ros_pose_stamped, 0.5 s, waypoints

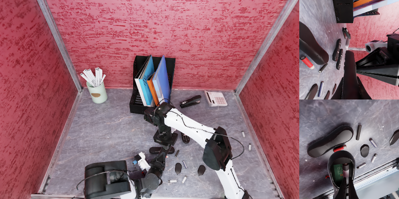R 243 -18 123, -21 -14 -97, -43 -87 22, 3. L 205 3 110, 88 -46 -12, 11 -6 99, 20. Camera -111 81 910, 65 -1 -76, -1 -100 1
right_pose: {position: {x: 0.2434, y: -0.0183, z: 0.1226}, orientation: {x: 0.964, y: -0.234, z: -0.085, w: 0.095}}
right_gripper: {position: 0.0029}
left_pose: {position: {x: 0.2045, y: 0.0034, z: 0.1100}, orientation: {x: 0.640, y: 0.390, z: 0.343, w: 0.566}}
left_gripper: {position: 0.0202}

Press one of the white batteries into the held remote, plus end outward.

right_pose: {position: {x: 0.2363, y: -0.0168, z: 0.1658}, orientation: {x: 0.988, y: -0.141, z: -0.062, w: -0.025}}
right_gripper: {position: 0.0027}
left_pose: {position: {x: 0.2371, y: 0.0275, z: 0.1089}, orientation: {x: 0.620, y: 0.425, z: 0.369, w: 0.547}}
left_gripper: {position: 0.0000}
